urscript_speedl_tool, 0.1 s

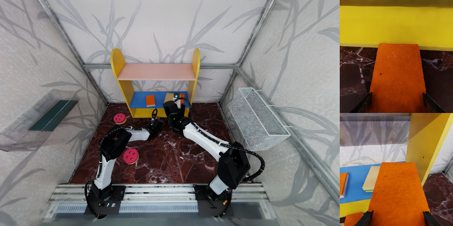R 50 509 496, 18 28 94, 98 -2 -19, 56. L -123 785 519, -9 61 79, 100 2 9, 58. Camera 799, 0 77 64, 100 0 0

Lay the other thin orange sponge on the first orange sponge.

speedl(in_tool([-0.003, 0.033, 0.013, -0.06, -0.01, 0.03]), a=5) # right
rq_move(154) # right
speedl(in_tool([0.088, -0.047, -0.209, 0.01, -0.05, 0.04]), a=5) # left
rq_move(154) # left
